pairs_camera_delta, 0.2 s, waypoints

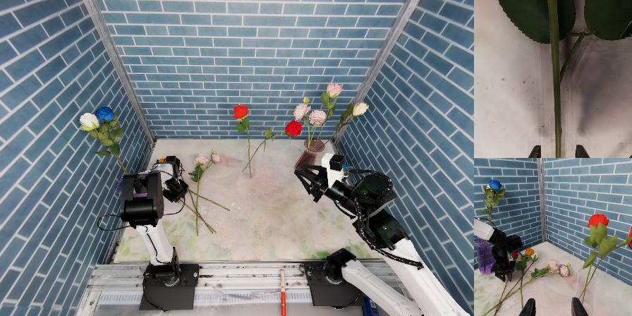R 199 38 600, -75 -51 42, 66 -56 49, 28. L -279 199 946, -1 64 77, 61 -61 51, 26. Camera 876, 1 -65 -76

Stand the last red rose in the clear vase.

R: grip=-1 | L: position x=+2 y=+6 z=+4 rotation rx=-0.3 ry=+0.1 rz=+0.0 grip=-1
